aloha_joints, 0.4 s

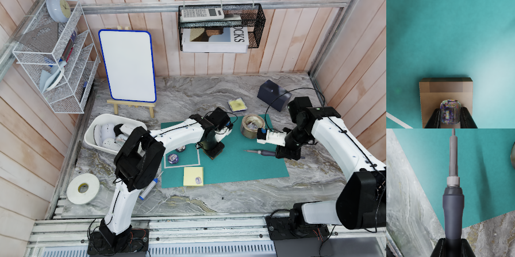R joints 0 77 59 -68 -10 -67, 229 -272 122, 7 19 -98, 93 -38 0, 15. L joints -47 123 93 -43 1 4, 312 -49 31, 16 -22 -96, -79 -61 0, 19. Camera -141 43 871, 56 -2 -83, -7 -100 -2
[-0.828, 2.155, 1.615, -0.752, 0.021, 0.069, 0.22, 0.005, 1.336, 1.034, -1.195, -0.180, -1.177, 0.17]

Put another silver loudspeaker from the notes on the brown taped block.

[-0.828, 2.156, 1.618, -0.740, 0.013, 0.062, 0.09, 0.005, 1.336, 1.034, -1.195, -0.180, -1.177, 0.00]
